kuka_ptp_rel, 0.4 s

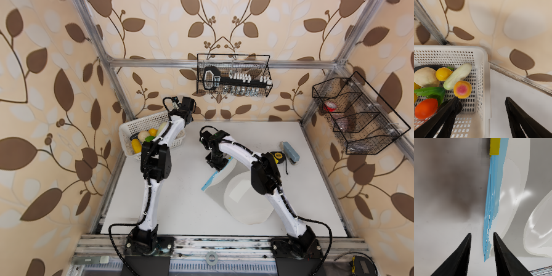R joints 42 145 132 -77 0 81, 361 21 39, -1 0 -100, -63 -78 0, 36. L joints -15 136 128 -43 -29 -32, 604 232 165, 66 33 -68, 45 -89 0, 77. Camera -123 62 889, 63 1 -78, 1 -100 0

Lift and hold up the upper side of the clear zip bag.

R: PTP_REL {A1 0.26, A2 -0.18, A3 -2.02, A4 1.70, A5 0.00, A6 0.26}
R: GRIP(35.3)
